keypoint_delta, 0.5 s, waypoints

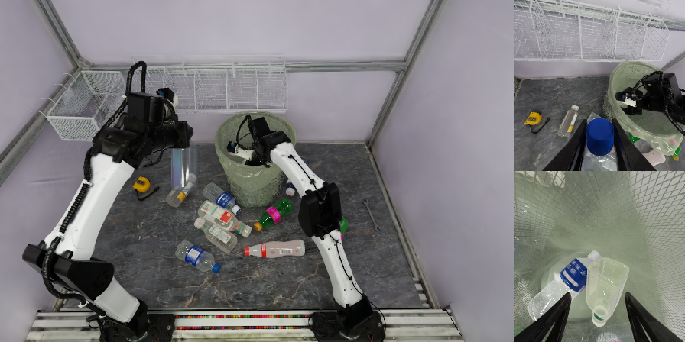R -24 757 639, -34 87 37, 30 -27 91, 74. L -206 508 549, 23 58 78, 97 -16 -16, 30. Camera 885, 0 78 62, 100 0 0

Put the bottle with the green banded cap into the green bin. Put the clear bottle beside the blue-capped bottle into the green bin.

R513406479477486539514476529 L500500500495500501504499499
